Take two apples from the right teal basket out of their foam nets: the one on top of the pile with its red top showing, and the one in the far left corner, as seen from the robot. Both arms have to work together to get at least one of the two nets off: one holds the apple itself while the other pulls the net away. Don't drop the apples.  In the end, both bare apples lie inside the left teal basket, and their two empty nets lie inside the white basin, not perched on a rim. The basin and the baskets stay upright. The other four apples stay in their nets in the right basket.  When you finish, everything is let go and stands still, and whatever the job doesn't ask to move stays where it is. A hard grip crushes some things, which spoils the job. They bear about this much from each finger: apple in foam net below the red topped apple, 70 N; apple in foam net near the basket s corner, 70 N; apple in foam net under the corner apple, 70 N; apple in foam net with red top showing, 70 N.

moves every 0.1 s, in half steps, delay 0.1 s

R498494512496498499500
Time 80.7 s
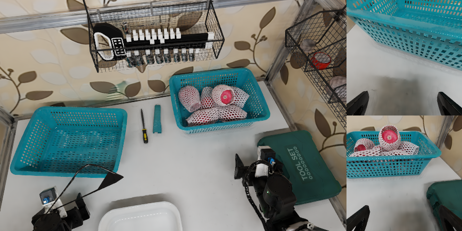C557 R567673324498530595600500502094 L413686291467555577593505536094

R493490523492496498500
R487474554484490497500
R478456579480484496500
R471446604471476494500
R464456609459470492500
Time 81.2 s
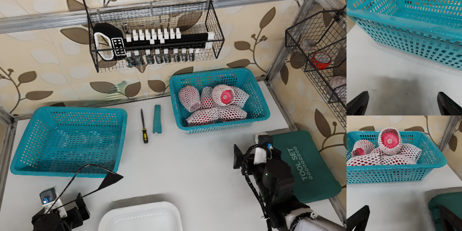C557 R566668334495535593600499505094 L413686291467555577593505536094

R459480610447466489500
R459506602439464488500
R462524578439466488500
R468526559443468490500
R476530528455476493500
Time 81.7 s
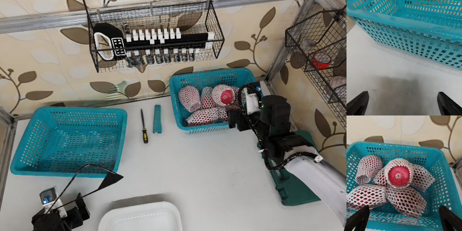C557 R559655362483554583598498522094 L413686291467555577593505536094

R484528509464482495500
R492530490474488497500
R496522489482490498500
R497514493490494498500
R498506500494496499500
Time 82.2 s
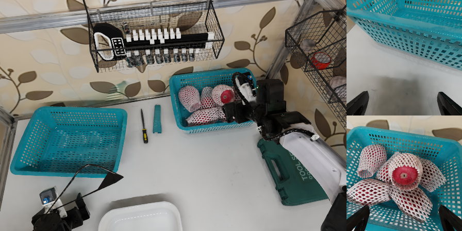C557 R557659364478568570595500530094 L413686291467555577593505536094

R497500504
R497498505
R497498505
R497498505
R497498505
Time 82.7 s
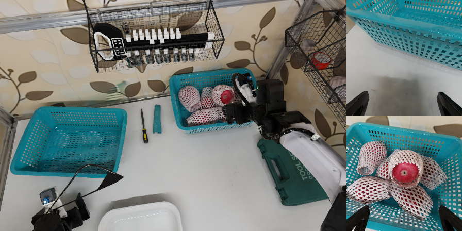C557 R557659364478568569595500530094 L413686291467555577593505536094

R497498505
R497498505
R497498505
R497498504
hold
hold
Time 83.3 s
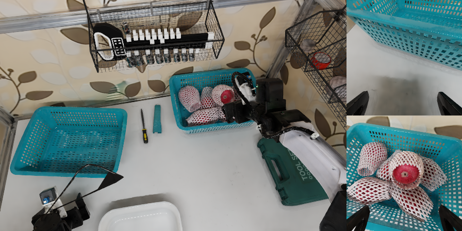C557 R556659365478569569595500531094 L413686291467555577593505536094

hold
R498500510
R498500520
R494508538
R492518547
R488534557
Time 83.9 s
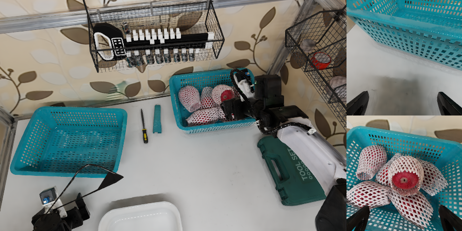C557 R555659369477568570595500532094 L413686291467555577593505536094

R486546558
R483550554
R482548549
R486534540
R487520534
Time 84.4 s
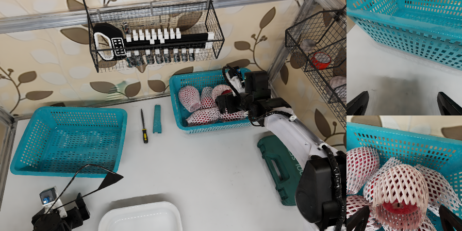C557 R554669380477570568595500532094 L413686291467555577593505536094

R487508524
R488500520506500501500
R491496514506500501494
R492496511506500501494
R492496509506502501488
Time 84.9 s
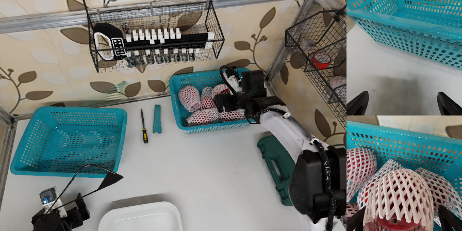C557 R553672383477570567595500532091 L413686291467555577593505536094

R494496509506502501488
R496496507504502501488
R500498508504504501488
R500498508504504501488
R500496508504504501488
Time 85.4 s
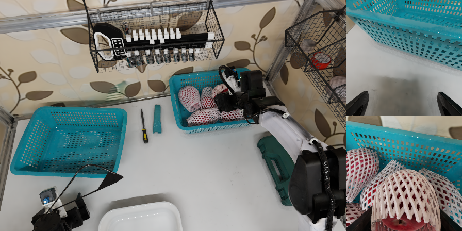C557 R551672383476570567594501533075 L413686291467555577593505536094

R500496508504504499488
R500498508504504499494
R500496508504504499494
R502496509504504501494
R505494507504504499504
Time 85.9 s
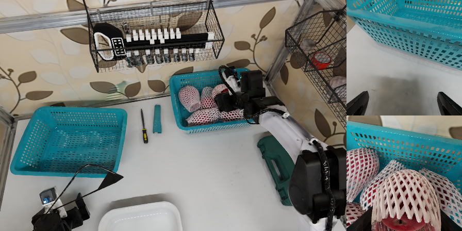C557 R551672383476570567594501533075 L413686291467555577593505536094

R507486497504504499500
R507476487
R514460470
R518444453
R522424433
R524410423
R521400417
R513392415
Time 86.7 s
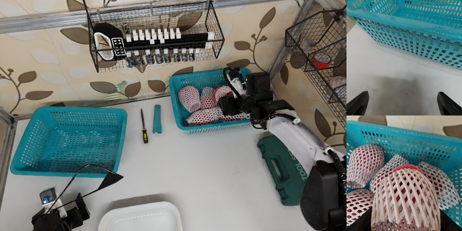C557 R553665374476570567594501533075 L413686291467555577593505536094

R491404402500500498500
R471424390495500497500
R442460372487498493500
R419490359479498492500
R410510353476498489500
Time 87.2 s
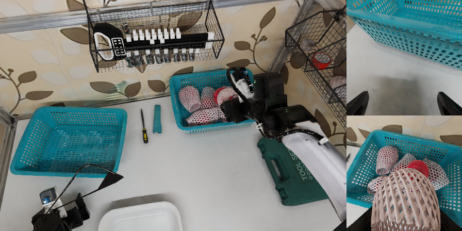C557 R548648356475571566593499536074 L413686291467555577593505536094

R411516353474502487500
R417518355474504487500
R421516355476506487500
R425516356476508487500
R427516357477508485500
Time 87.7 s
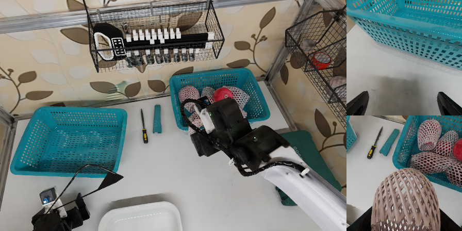C557 R523651328474582552589499545074 L413686291467555577593505536094

R429514359477508485500
R428508365478510485500
R424510372478510485500
R424524372477510483500
R426530371476510479500
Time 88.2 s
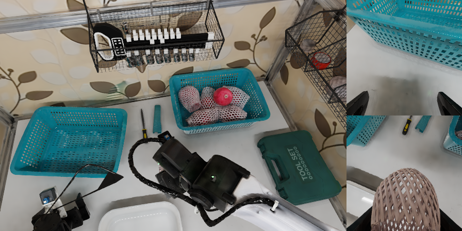C557 R501653300477590538586501551074 L413686291467555577593505536094

R427526369476508479500
R428522371478508479500
R432522372480508480500
R441522380481508482500
R447522387481508482500
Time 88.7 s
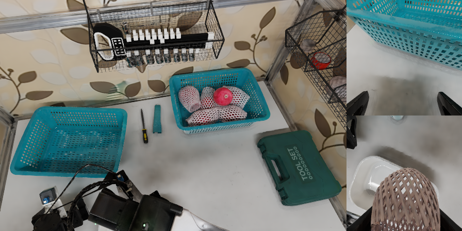C557 R478657274483596524584501554074 L413686291467555577593505536094

R469518412487510483500
R483514431491510484500
R507512456495510485500
R515510475497508487500
R523508488498508487500
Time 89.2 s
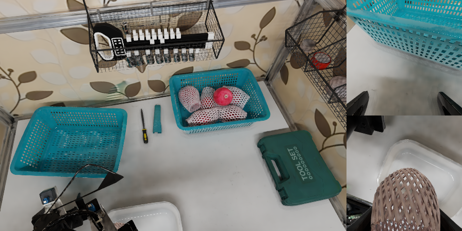C557 R467659259486597517584503554074 L413686291467555577593505536094

R520506494500506490500
R515508495502504490500
R515508495502504492500
R515508497502504492500
R513508497502504492500
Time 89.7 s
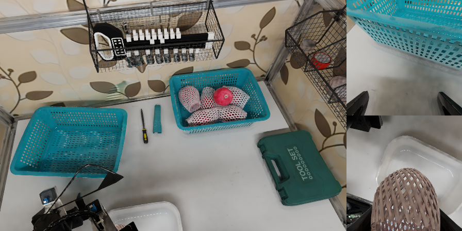C557 R468659258487598517585502552074 L413686291467555577593505536094

R513508495502502492500
R515508497502502492500
R513508497502502492500
R513508497502502492500
R513508495502502492500
R513508495502502492500
R513508497502502492500
R513508497502502492500
R513508497502502492500
R513508495502502492500
R513508495502502492500
R513508497502502492500
R511506496501502494500
R511506498503502495500
R509506498503502495500
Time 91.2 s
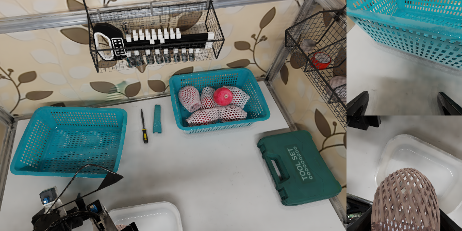C557 R468659258489598516586501552074 L413686291467555577593505536094

R509506498503502495500
R511506498503502495500
R511506498503502495500
R511506498503502495500
R508514500501496494500
R508524502500492492500
R502544509498478491500
R495558513494466491500
R491576516492456490500
R485582523489452492500
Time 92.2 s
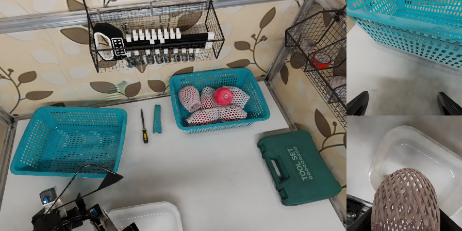C557 R469665258492599513580498560074 L413686291467555577593505536094

R486584520491456492500
R487582514493462494500
R491564504495472497500
R493548503498482502500
R494528501500490502516
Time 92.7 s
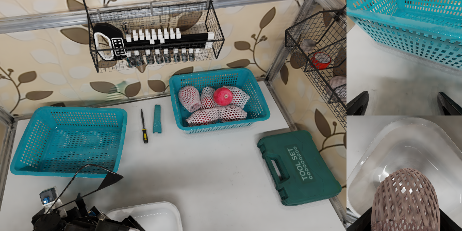C557 R468679261495600508566497575074 L413686291467555577593505536094

R495518503500494502516
R495502503499496504511
R499498504
R502478502502498502500
R504460503503498505500
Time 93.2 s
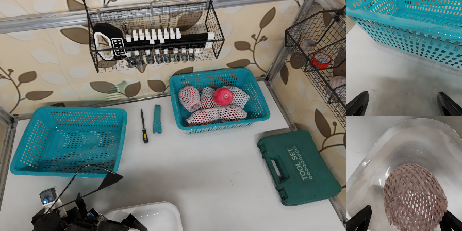C557 R466682261494600507564498577089 L413686291467555577593505536094

R505426505506498509500
R506394509510500512500
R523378527513502515500
R542370545518506520500
R577392575523512519500
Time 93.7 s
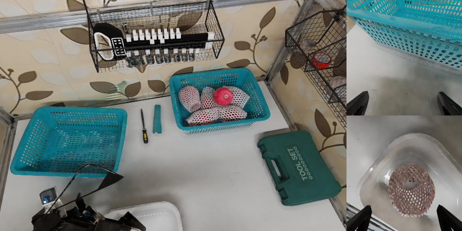C557 R466673262489599510564499577089 L413686291467555577593505536094

R599420604525516517500
R608450630529520518500
R602464639531520521500
R598468640534518523500
R594464640536518526500
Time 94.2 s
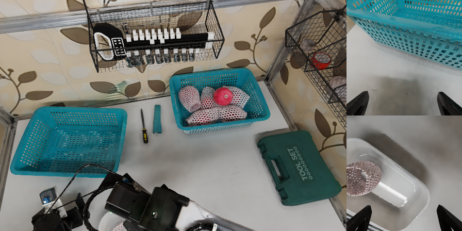C557 R489664281486597522574495567089 L413686291467555577593505536094

R594460640538516526500
R594456642538516526500
R594458640538516524500
R594460640538514522500
R595460636538514522500
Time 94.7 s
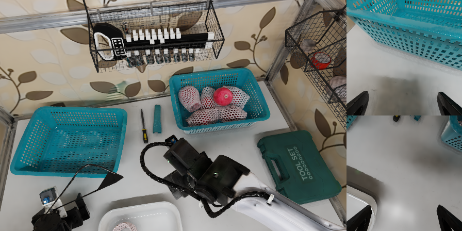C557 R512662308482590540585494552089 L413686291467555577593505536094

R595460634538512522500
R593456633538512522500
R593454633538512522500
R591452635538510522500
R593460635539510520500
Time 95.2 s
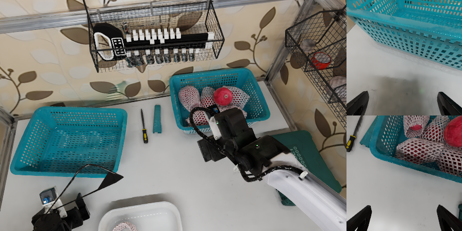C557 R536660334482580557593495536089 L413686291467555577593505536094

R583474633535510517500
R575484632531508517500
R548486624530504514500
R531482619530502512500
R505482595527498510500
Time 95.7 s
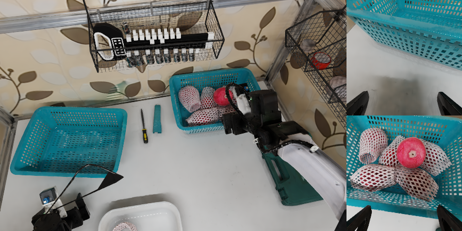C557 R556663357484572568597499524089 L413686291467555577593505536094

R491484574523496507500
R488480549519496506500
R491474533518496504500
R493468523516496503500
R494468521514498503500
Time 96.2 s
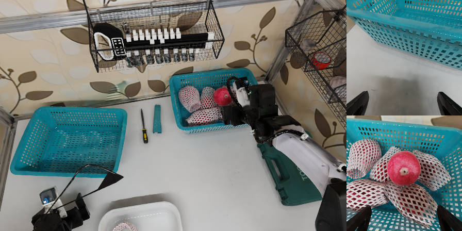C557 R556665366483568572597500524089 L413686291467555577593505536094

R496470520514498503500
R496472518512498502500
R496474518512498502500
R497474516512498502500
R497476516512498502500
R497476516512498502500
R497476516512498502500
R497476516510498502500
R497476516510498502500
